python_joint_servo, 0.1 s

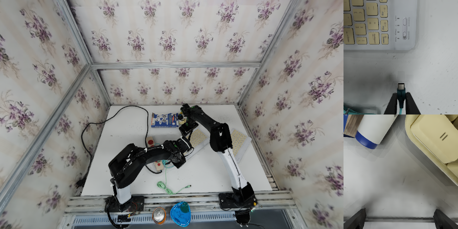R joints 26 150 134 -71 -1 -11, 457 -78 14, 5 4 -100, 60 -80 -1, 90. L joints -53 104 65 -38 0 -1, 216 9 38, 14 -18 -97, -80 -60 -1, 9. Camera -131 71 892, 65 -3 -76, -3 -100 1
right.servo_j([0.450, 2.615, 2.331, -1.243, -0.013, -0.189])
right.gripper.move(0.090)
left.servo_j([-0.930, 1.820, 1.133, -0.655, -0.007, -0.017])
left.gripper.move(0.009)

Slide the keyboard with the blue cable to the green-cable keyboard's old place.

right.servo_j([0.432, 2.579, 2.253, -1.273, 0.001, -0.111])
left.gripper.move(0.000)
